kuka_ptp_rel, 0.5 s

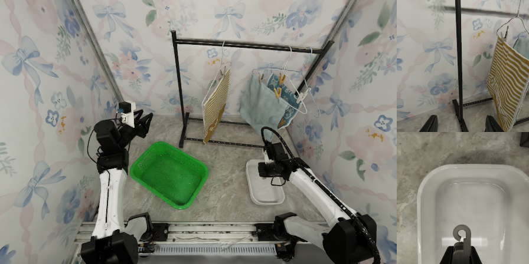R joints 13 66 49 -51 5 12, 253 -262 126, 38 0 -93, 0 -100 0, 13. L joints 14 62 62 0 39 -1, 361 286 413, 90 -43 -1, -43 -90 1, 43. Camera -119 76 893, 63 -1 -78, 0 -100 1

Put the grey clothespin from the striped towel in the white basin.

R: PTP_REL {A1 0.39, A2 1.94, A3 -11.10, A4 13.13, A5 0.39, A6 0.21}
R: GRIP(0.0)
L: GRIP(44.0)
